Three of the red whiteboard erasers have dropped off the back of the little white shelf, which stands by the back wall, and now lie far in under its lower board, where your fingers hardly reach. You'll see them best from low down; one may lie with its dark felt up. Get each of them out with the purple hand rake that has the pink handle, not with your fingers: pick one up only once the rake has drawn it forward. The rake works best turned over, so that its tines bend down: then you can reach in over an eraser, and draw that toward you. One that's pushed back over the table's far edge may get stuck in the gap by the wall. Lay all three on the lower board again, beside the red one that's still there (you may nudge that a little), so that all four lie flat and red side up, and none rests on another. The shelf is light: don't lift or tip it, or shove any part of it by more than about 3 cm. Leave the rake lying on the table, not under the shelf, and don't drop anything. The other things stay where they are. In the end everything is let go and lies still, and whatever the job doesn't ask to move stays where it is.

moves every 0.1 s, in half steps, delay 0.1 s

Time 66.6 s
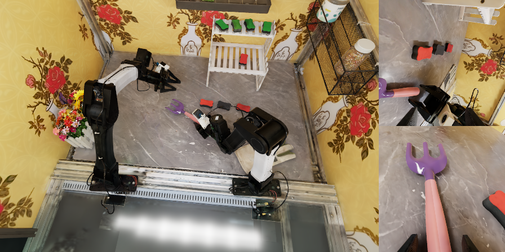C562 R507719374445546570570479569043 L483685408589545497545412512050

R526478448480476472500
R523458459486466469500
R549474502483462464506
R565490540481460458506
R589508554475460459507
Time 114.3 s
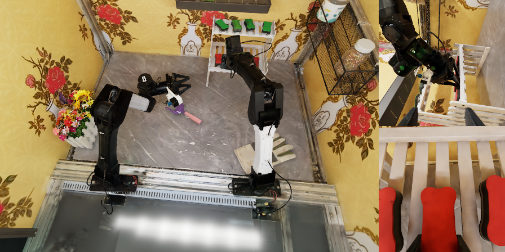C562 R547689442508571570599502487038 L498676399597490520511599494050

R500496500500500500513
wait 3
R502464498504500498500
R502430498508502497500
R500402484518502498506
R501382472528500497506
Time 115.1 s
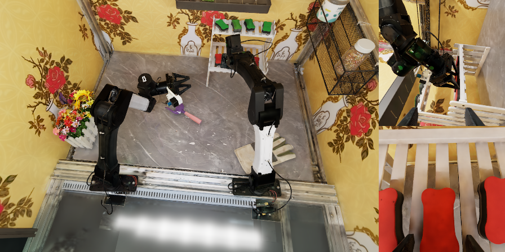C562 R547685442509570571599502486053 L498676399597490520511599494050

R506402447530500496512
R502426437530500494510
R499458428528498495516
R497478424523498493511
R496490422517496494513
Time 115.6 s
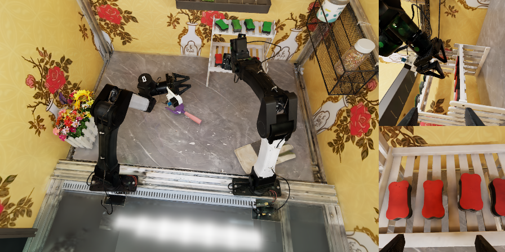C562 R549677427509561579599502487075 L498676399597490520511599494050

R497488426516496496508
R495480456514496496505
R496478482512498497500
R496478502512500497500
R498488500508500497500
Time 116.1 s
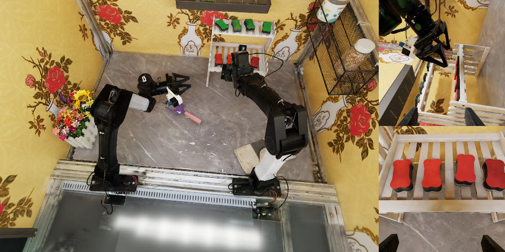C562 R548676418508557582599503488083 L498676399597490520511599494050

R498492498506500497500
R498494496
R498492496
R500490498
R502490500
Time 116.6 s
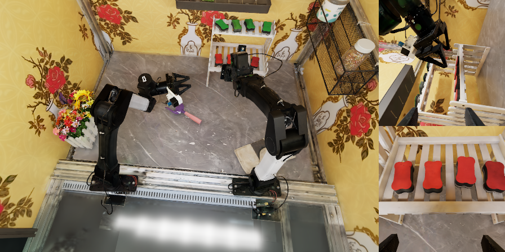C562 R548676418509556583599502488083 L498676399597490520511599494050

R502496500
hold
hold
hold
hold
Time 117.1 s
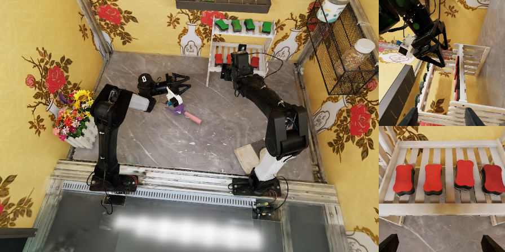C562 R548675418509555583599502488083 L498676399597490520511599494050

hold
hold
hold
hold
hold
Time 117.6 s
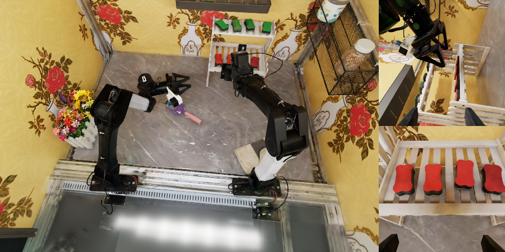C562 R548675418509555583599502488083 L498676399597490520511599494050

hold
hold
hold
hold
hold
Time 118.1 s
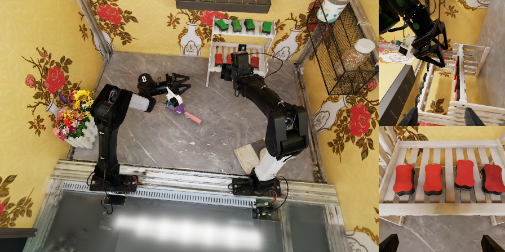C562 R548675418509555583599502488083 L498676399597490520511599494050

done
